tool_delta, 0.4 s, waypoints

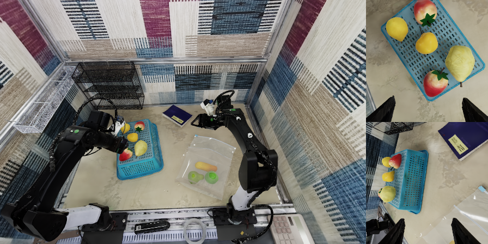R 60 665 507, -72 63 29, 69 65 32, 60. L -321 643 385, 7 91 42, 93 9 -35, 87. Camera 883, -2 79 62, 100 2 0

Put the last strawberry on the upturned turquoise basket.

R500500500500500500499 L512494465498513482504
